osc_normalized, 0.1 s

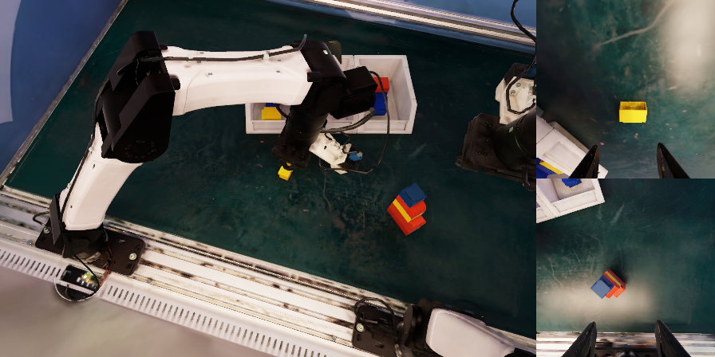R 243 -302 232, 28 1 -96, 1 -100 -1, 49. L 269 -21 73, 3 12 -99, -99 15 -2, 49. Camera -87 -78 699, 42 13 -90, 28 -96 -1

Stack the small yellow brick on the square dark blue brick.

[0.000, 0.000, -0.003, 0.000, 0.000, 0.000, -0.01, 0.000, 0.000, 0.000, 0.005, -0.005, 0.006, -0.03]
